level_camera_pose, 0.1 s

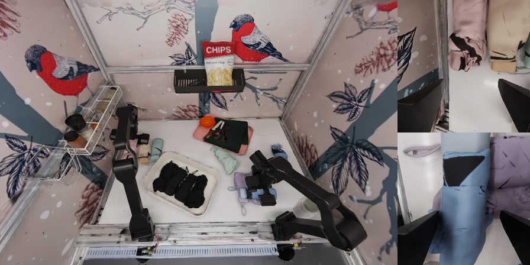R 287 788 302, -1 100 0, -3 0 100, 72. L -386 720 527, -32 95 -6, 94 32 6, 62. Camera 875, -1 76 65, 100 1 0
R572697325499600500497500600072 L404680382468595494594532506062

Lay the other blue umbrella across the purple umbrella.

R579687333500600501518500598073 L404680382468595495594532506063
